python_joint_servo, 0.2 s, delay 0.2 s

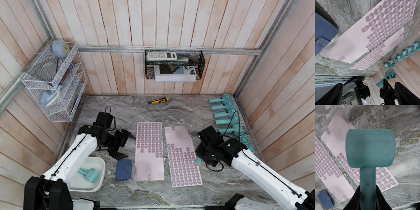R joints 32 68 54 -56 7 68, 229 -190 144, 35 7 -93, -57 -78 -27, 22. L joints -11 80 60 -54 36 -72, 264 155 160, 13 -63 -77, 79 -40 46, 81. Camera -93 48 896, 64 -3 -76, -2 -100 3
right.servo_j([0.551, 1.188, 0.947, -0.982, 0.129, 1.184])
right.gripper.move(0.022)
left.servo_j([-0.187, 1.390, 1.054, -0.935, 0.634, -1.259])
left.gripper.move(0.081)

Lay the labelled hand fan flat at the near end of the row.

right.servo_j([0.429, 1.124, 0.824, -0.963, 0.277, 1.307])
right.gripper.move(0.000)
left.servo_j([-0.079, 1.302, 1.008, -1.158, 0.393, -1.134])
left.gripper.move(0.080)
